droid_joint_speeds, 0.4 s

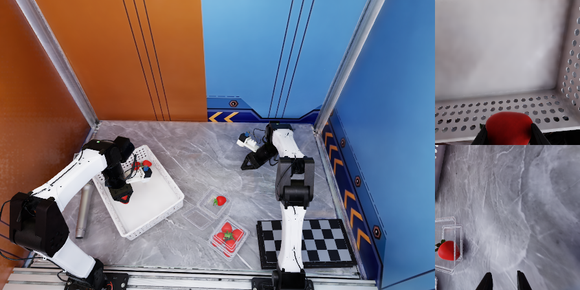R joints 1 134 113 -73 -40 -47, 438 -196 80, -6 63 -77, 72 -51 -47, 23. L joints -12 94 78 -80 -1 41, 260 250 132, -9 4 -100, -81 -58 5, 36. Camera -141 -108 920, 64 3 -77, 3 -100 -1

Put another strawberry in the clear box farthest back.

[0.00, 0.00, 0.00, 0.00, 0.00, 0.00, 0.77, -0.35, 0.15, 0.19, 0.04, 0.14, -0.23, 0.73]
